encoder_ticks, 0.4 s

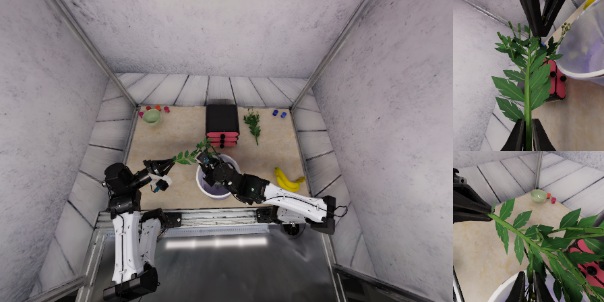R joints 68 79 72 -22 17 5, 211 71 301, 60 67 -44, 76 -65 6, 8. L joints 14 40 37 -21 68 82, 225 205 286, 58 -80 -15, -47 -18 -86, 7. Camera 3 18 900, 40 -8 -91, -5 -100 6
2827,2944,2864,1803,2242,2104,8,2211,2501,2474,1806,2818,2981,7

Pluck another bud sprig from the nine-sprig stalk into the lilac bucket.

2867,2810,2776,1781,2270,2185,8,2211,2504,2481,1793,2815,2991,0
